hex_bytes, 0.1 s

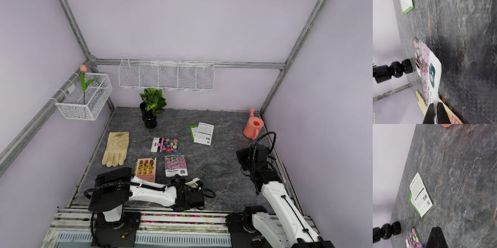R 291 710 415, -4 60 80, 38 75 -55, 0. L -31 780 313, -10 52 85, -1 85 -53, 2. Camera 867, 2 76 65, 100 -2 0

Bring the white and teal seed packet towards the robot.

800800800800800800FFF81081B7D7801826812FFF
